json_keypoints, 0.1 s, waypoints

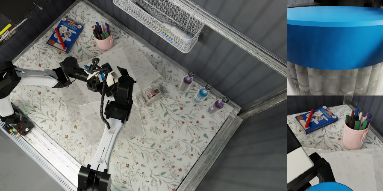R 435 1 250, 35 85 -39, 93 -38 1, 92. L 419 -2 170, 35 -93 -7, -93 -36 6, 58. Camera 244 -343 1120, 23 18 -96, 62 -78 0
{"right": {"points": [392.2, -101.3, 297.0, 382.9, 21.9, 249.4, 486.5, -20.6, 251.1]}, "left": {"points": [377.0, 110.5, 178.8, 382.9, -15.3, 172.6, 455.4, 12.3, 167.9]}}

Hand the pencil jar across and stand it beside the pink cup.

{"right": {"points": [372.7, -132.0, 298.3, 369.1, -9.8, 247.3, 469.4, -60.6, 242.5]}, "left": {"points": [376.4, 155.3, 185.5, 415.0, 40.2, 183.1, 447.7, 57.1, 182.3]}}
